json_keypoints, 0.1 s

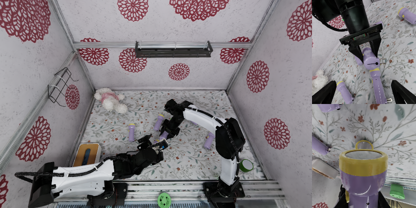R 259 3 125, -25 47 -84, -50 -81 -30, 35. L 184 54 192, 77 -43 -47, -64 -57 -53, 94. Camera -131 53 888, 64 -1 -77, -1 -100 0
{"right": {"points": [289.4, -53.5, 226.5, 273.2, 25.7, 133.6, 245.4, -19.0, 116.7]}, "left": {"points": [91.5, 105.9, 248.6, 147.8, 21.9, 162.4, 220.2, 86.2, 222.2]}}

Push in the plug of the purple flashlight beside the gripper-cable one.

{"right": {"points": [292.7, -52.4, 232.1, 266.0, 18.7, 138.6, 254.9, 3.3, 132.2]}, "left": {"points": [98.2, 98.9, 246.6, 152.9, 13.5, 160.8, 226.5, 77.0, 220.1]}}
